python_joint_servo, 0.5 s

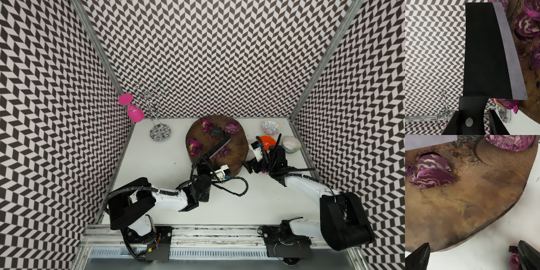R joints 10 75 33 2 -20 -14, 337 -185 109, 63 46 -63, 56 -83 -3, 94. L joints -64 89 31 54 -58 86, 292 47 197, 99 -8 -7, -7 0 -100, 31. Camera -112 46 882, 62 2 -78, 1 -100 -2
right.servo_j([0.182, 1.308, 0.574, 0.030, -0.346, -0.247])
right.gripper.move(0.094)
left.servo_j([-1.117, 1.557, 0.549, 0.936, -1.017, 1.504])
left.gripper.move(0.031)

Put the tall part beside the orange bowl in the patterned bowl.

right.servo_j([-0.024, 1.149, 0.409, 0.107, -0.333, -0.235])
left.gripper.move(0.000)
